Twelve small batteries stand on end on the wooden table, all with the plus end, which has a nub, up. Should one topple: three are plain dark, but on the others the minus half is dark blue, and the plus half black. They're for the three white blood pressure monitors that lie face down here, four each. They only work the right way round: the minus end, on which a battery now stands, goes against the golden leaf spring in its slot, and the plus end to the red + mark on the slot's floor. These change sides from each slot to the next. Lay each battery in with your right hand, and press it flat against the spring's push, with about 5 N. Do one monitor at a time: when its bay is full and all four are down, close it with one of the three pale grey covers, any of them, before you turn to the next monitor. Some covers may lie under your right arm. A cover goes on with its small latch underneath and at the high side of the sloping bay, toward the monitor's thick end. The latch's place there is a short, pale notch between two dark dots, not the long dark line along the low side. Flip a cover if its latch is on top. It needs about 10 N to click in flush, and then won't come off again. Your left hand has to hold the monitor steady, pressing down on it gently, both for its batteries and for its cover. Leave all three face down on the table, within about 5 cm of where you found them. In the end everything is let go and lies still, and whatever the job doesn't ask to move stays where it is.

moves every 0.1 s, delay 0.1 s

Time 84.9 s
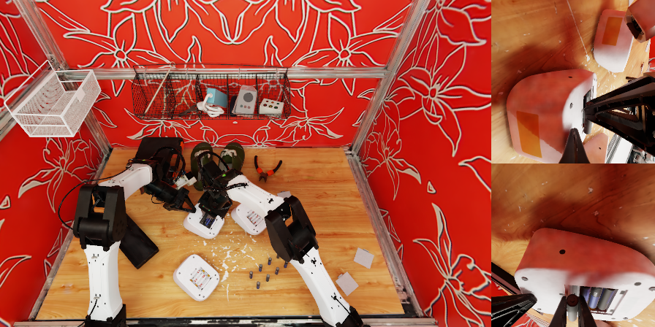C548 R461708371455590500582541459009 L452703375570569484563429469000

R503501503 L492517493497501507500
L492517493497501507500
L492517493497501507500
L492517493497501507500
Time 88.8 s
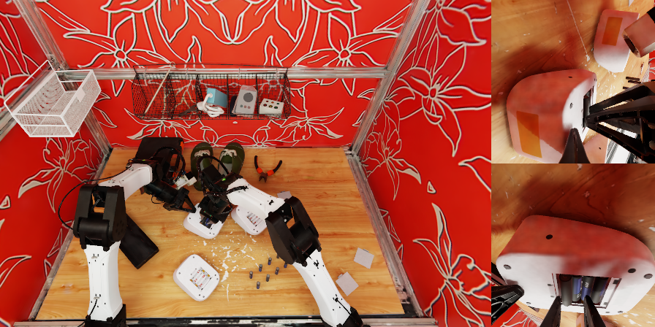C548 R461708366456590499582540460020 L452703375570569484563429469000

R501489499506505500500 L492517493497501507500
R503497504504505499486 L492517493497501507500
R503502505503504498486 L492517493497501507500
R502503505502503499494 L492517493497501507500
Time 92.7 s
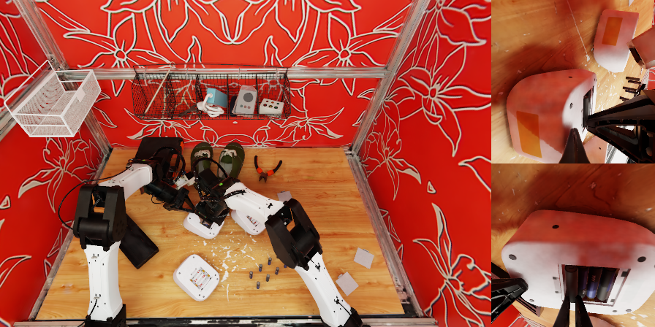C548 R460708366457590504582541459004 L452703375570569484563429469000

R513548490494500489500 L492517493497501507500
R514551489493501488500 L492517493497501507500
R515553488493501488500 L492517493497501507500
R516555487492501487500 L492517493497501507500
R518557486492500486500 L492517493497501507500
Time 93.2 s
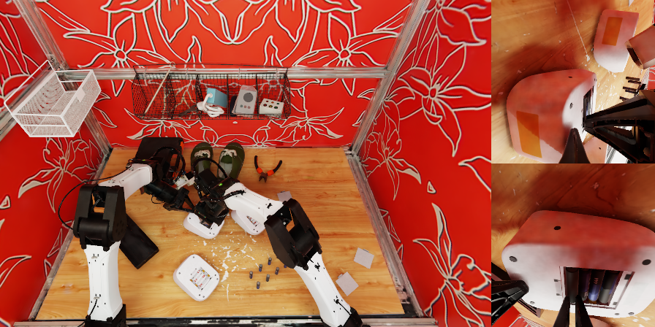C548 R459709366457590505581541459004 L452703375570569484563429469000

R521558485491500485500 L492517493497501507500
R521557485491501485500 L492517493497501507500
R521557485491501485500 L492517493497501507500
R521557485491501486500 L492517493497501507500
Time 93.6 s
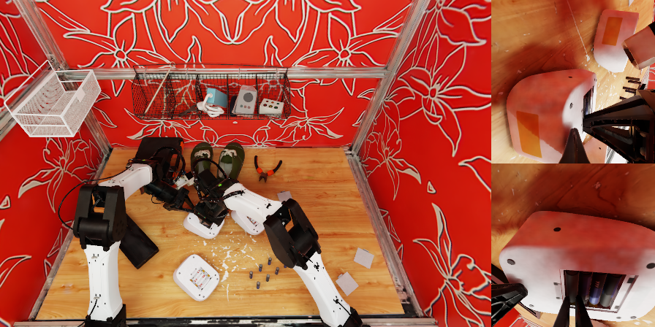C548 R459709366457590505581541459004 L452703375570569484563429469000

R521557485491501485500 L492516493497501507500
R521557485491501485500 L492517493497501507500
R521557485491501485500 L492517493497501507500
R521557485491501486500 L492517493497501507500
R521557485491501486500 L492517493497501507500
R521557485491501486500 L492517493497501507500
R515542489494500489500 L492517493497501507500
R510527492496500493500 L492517493497501507500
R505512496498500497500 L492517493497501507500
R500498500500500500500 L492517493497501507500
R501495499 L492517493497501507500
R501491499 L492517493497501507500
R510488497501501498540 L492517493497501507500
R520484496502502495540 L492516493497501507500
R532484493503502494540 L492516493497501507500
R543486490503502492529 L492516493497501507500
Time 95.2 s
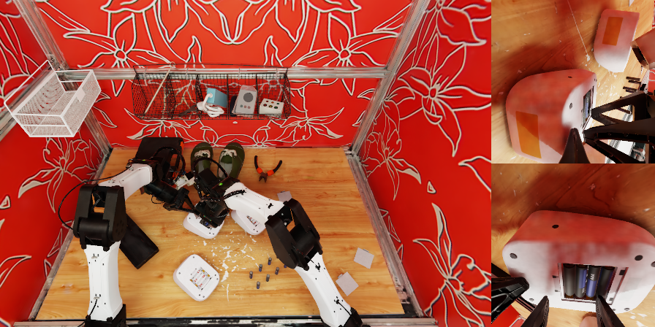C548 R461707365458591506582540459047 L452703375570570484563429469000

R549490489504502492520 L492516493497501507500
R552493493505502492506 L492516493497501507500
R552495494505502492500 L492516493497501507500
R549496495506501492500 L492516493497501507500
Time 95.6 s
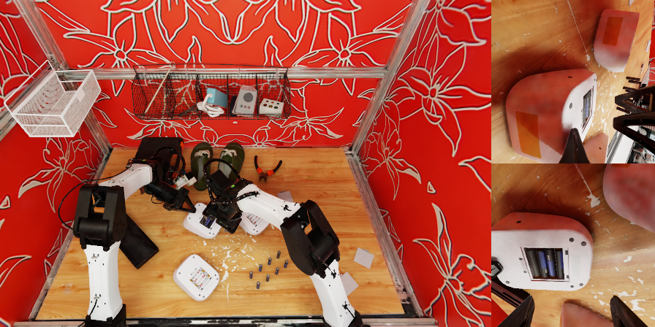C548 R474704361465593508583535457071 L452703375570570484563429469000

R548496495506501492500 L492516493497501507500
R548497494507501492500 L492516493497501507500
R549498494507501492500 L492516493497501507500
R549498494506501491500 L492516493497500507500
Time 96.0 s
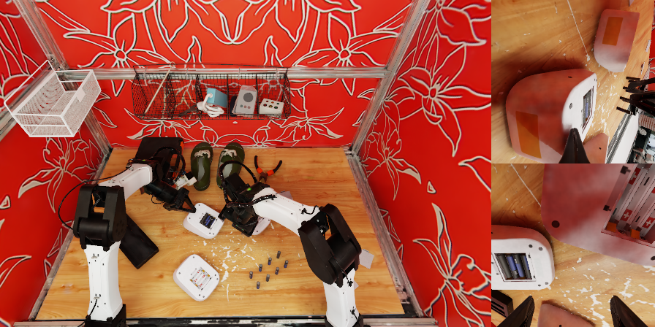C548 R487703358471595512584531456071 L452703375570570484563429469000

R549499494506500491500 L492516493497501507500
R549499494506500491500 L492516493497501507500
R550501492505500491500 L492516493497501507500
R550500492505500491500 L492516493497501507500
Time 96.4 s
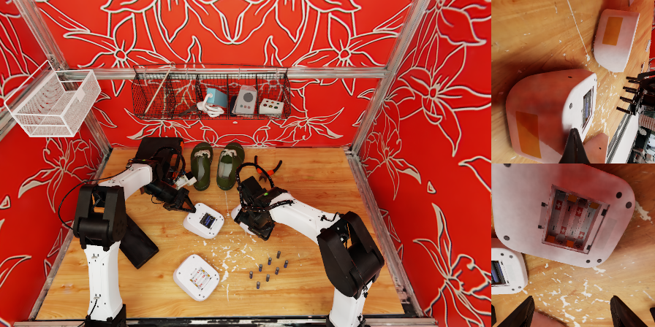C548 R503703355479596518585527455071 L452703375570570484563429469000

R549501492506500491500 L492516493497501507500
R549501492505500491500 L492516493497500507500
R549502491505500490500 L492516493497501507500
R549502492505500490500 L492516493497501507500
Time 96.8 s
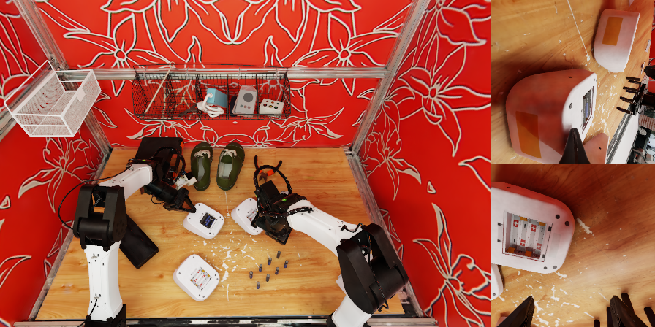C548 R517703353486597522586523454071 L452703375570570484563429469000

R550503490505500490500 L492516493497501507500
R550503490504500490500 L492516493497501507500
R550503490504500490500 L492516493497501507500
R549503490504500490500 L492516493497501507500
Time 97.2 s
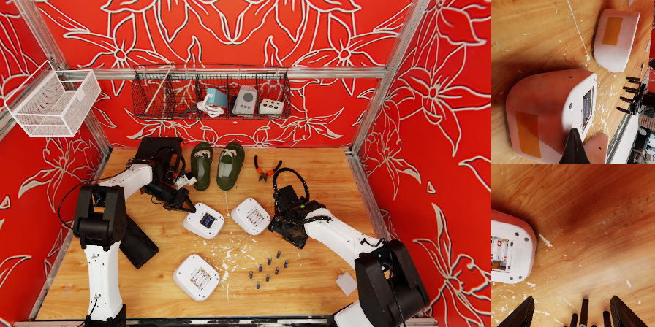C548 R532703350494596527586519452071 L452703375570570484563429469000

R549504490504499489500 L492516493497501507500
R549504489504499489500 L492516493497501507500
R549504489503499490500 L492516493497501507500
R549504489503499491500 L492516493497501507500
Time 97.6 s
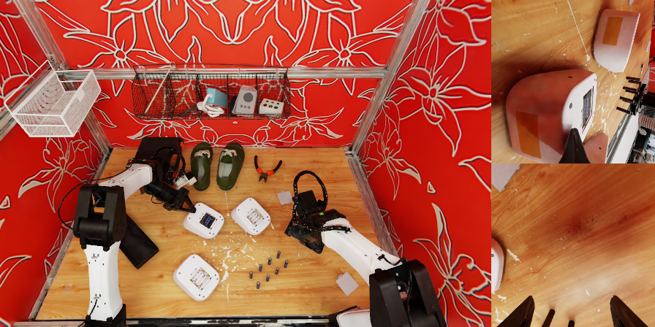C548 R547703347502595531585515450071 L452703375570570484563429469000

R547504489502498492500 L492516493497501507500
R546504489502497492500 L492516493497501507500
R546504489501497492500 L492516493497501507500
R544505488501496492500 L492516493497501507500
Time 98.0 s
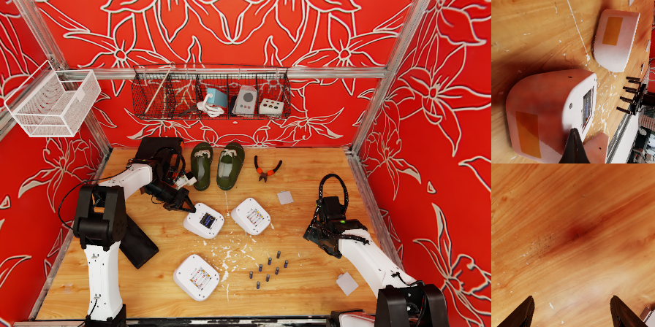C548 R562703345509594534584511447071 L452703375570570484563429469000

R543506488501496493500 L492516493497501507500
R541506488501495494500 L492516493497501507500
R540505490501495495500 L492516493497501507500
R539505491502494495500 L492516493497500507500
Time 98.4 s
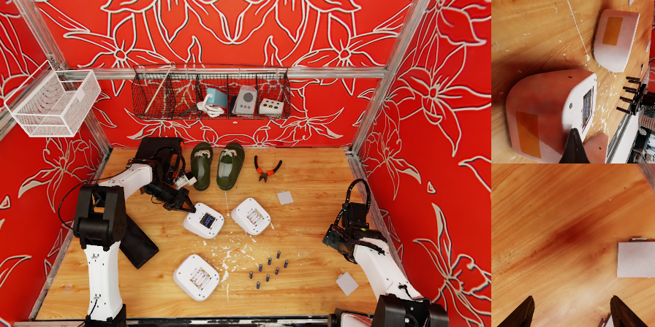C548 R578704341517592535583506444071 L452703375570570484563429469000

R537506491502494495500 L492516493497501507500
R533506492502494495500 L492516493497501507500
R522504495502493496500 L492516493497501507500
R518505498502494496500 L492516493497501507500
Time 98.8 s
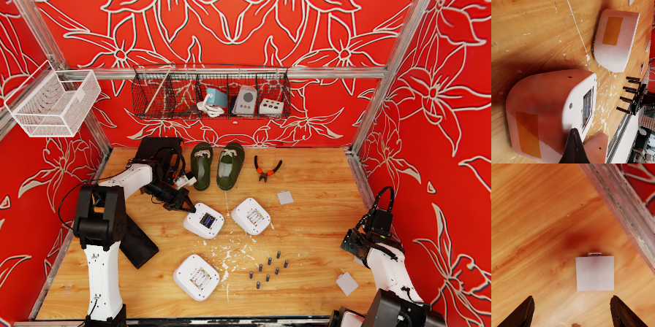C548 R592704338522591536582502443071 L452703375570570484563429469000

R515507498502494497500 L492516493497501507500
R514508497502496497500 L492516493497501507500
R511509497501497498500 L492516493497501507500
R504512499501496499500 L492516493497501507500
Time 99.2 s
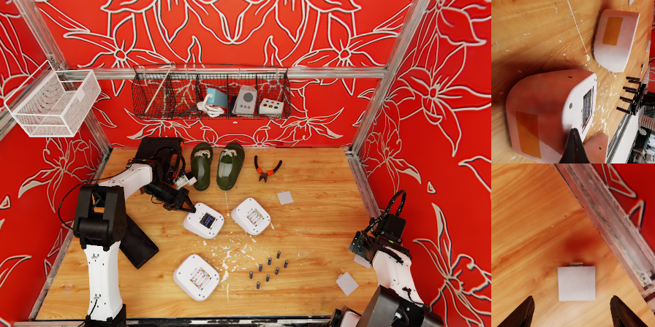C548 R598704337526588539583500444071 L452703375570570484563429469000

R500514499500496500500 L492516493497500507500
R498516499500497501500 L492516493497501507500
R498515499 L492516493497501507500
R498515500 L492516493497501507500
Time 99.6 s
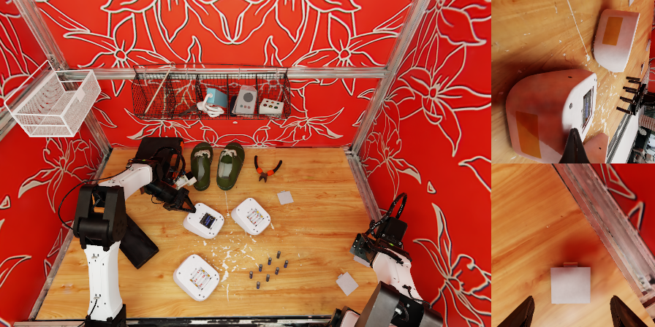C548 R599707337527588539584499446071 L452703375570570484563429469000

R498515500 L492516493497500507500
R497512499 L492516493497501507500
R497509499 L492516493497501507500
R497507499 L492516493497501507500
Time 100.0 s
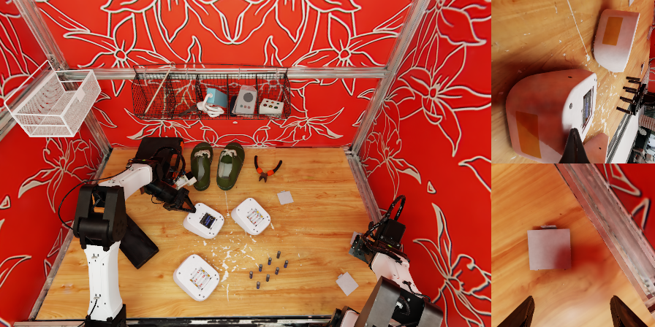C548 R599709337527588540584499446071 L452703375570570484563429469000

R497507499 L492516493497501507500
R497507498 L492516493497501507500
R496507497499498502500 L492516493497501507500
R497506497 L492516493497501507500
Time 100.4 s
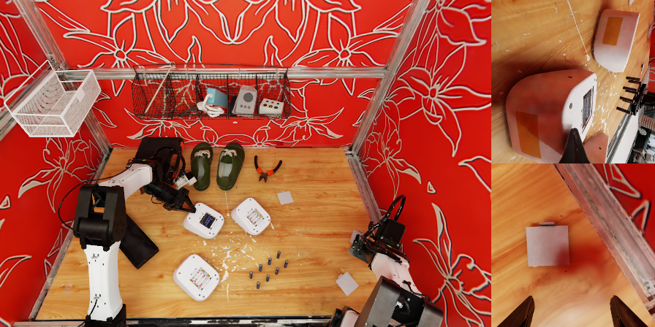C548 R599709337526588540584499446071 L452703375570570484563429469000

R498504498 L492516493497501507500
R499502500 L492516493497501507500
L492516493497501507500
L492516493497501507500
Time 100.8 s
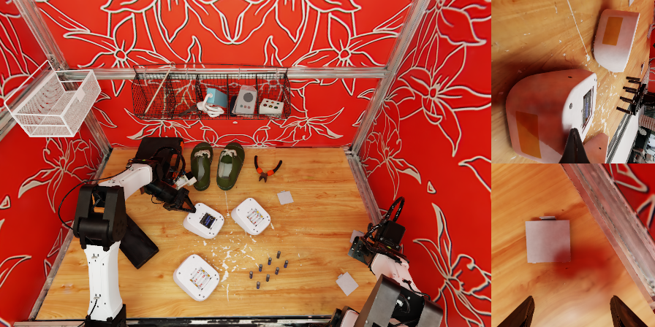C548 R599711336525588540585500447071 L452703375570570484563429469000

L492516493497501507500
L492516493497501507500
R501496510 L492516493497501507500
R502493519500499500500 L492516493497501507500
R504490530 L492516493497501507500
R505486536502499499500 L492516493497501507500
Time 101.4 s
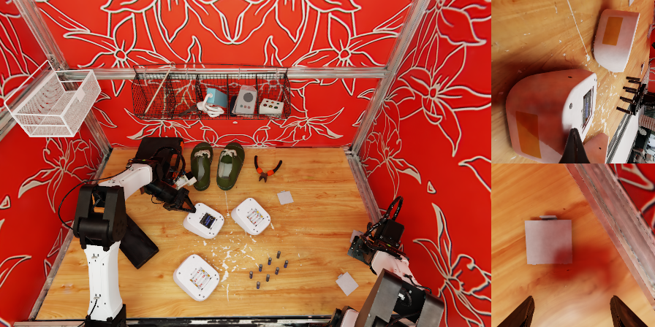C548 R599711338523589539586500448071 L452703375570570484563429469000

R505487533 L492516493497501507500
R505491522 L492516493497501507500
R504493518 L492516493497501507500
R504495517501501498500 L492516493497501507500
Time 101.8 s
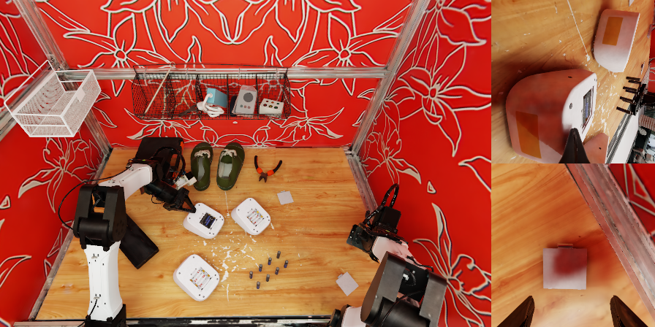C548 R599710347521589540587501450071 L452703375570570484563429469000

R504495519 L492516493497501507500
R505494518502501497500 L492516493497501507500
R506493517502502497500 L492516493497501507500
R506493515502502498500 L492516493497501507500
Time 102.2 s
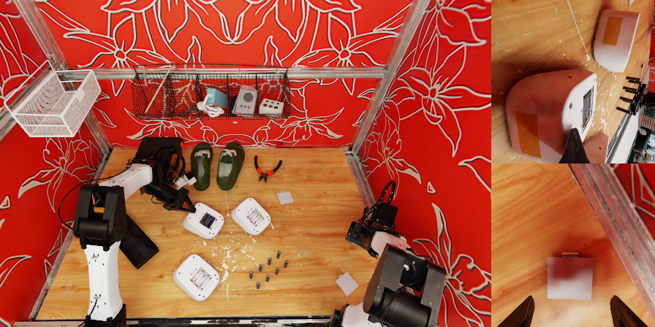C548 R599711350521590539587501451071 L452703375570570484563429469000

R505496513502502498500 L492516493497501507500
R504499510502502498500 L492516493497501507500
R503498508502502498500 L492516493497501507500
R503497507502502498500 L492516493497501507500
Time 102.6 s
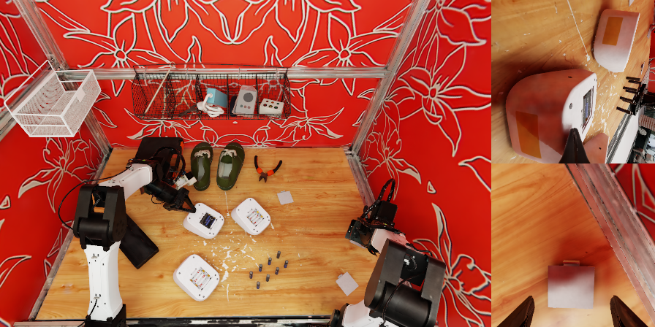C548 R600711352521589540587501451071 L452703375570570484563429469000

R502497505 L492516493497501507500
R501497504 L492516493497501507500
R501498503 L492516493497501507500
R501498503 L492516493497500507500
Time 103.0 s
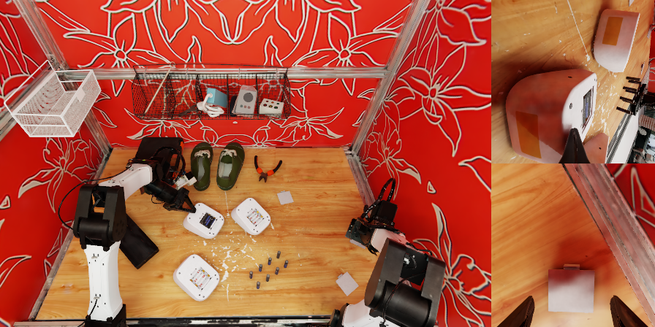C548 R600711353522589541587501451071 L452703375570570484563429469000

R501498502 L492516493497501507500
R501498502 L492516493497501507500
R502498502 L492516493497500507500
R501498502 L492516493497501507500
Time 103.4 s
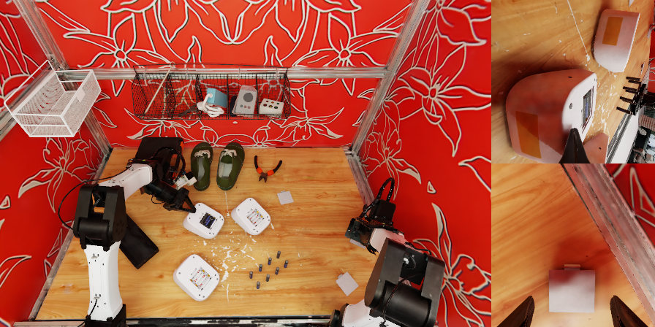C548 R600711353523588541587501450071 L452703375570570484563429469000

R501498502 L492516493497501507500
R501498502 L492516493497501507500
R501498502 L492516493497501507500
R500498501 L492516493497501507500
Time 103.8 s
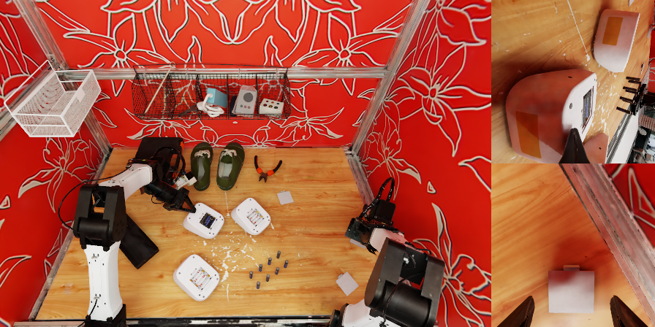C548 R600711353523588541586500449071 L452703375570570484563429469000

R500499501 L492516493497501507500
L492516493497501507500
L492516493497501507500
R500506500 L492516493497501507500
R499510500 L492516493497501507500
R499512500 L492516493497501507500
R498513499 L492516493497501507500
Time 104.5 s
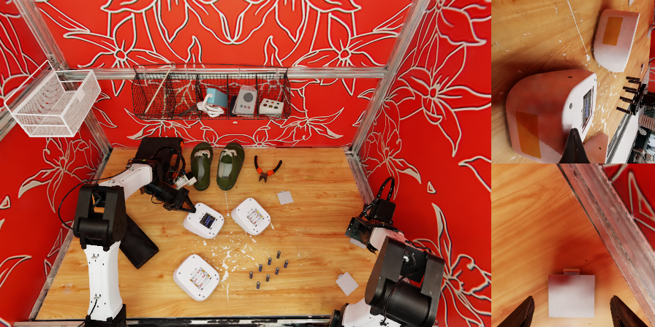C548 R601711354524588541586501450071 L452703375570570484563429469000

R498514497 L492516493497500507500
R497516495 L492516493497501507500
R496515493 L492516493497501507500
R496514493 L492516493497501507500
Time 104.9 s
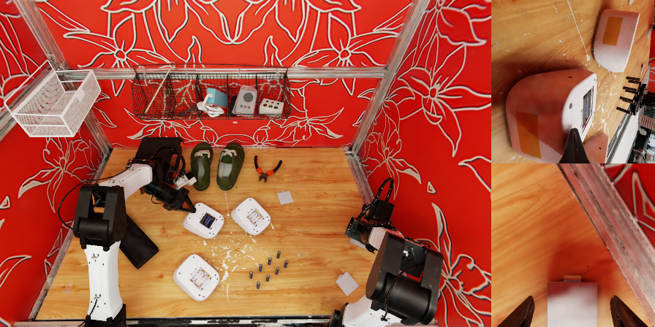C548 R601714355524588542586501450071 L452703375570570484563429469000

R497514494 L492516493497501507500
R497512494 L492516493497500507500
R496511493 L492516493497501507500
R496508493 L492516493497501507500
